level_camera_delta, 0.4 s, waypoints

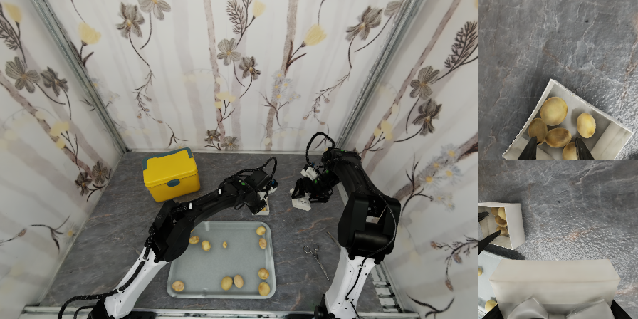R 252 687 432, -43 90 2, 90 43 -1, 72. L 86 764 452, 33 90 29, 54 8 -84, 30. Camera 803, 1 73 68, 100 -1 0

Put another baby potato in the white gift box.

R500500500500500500497 L498480498497491500499
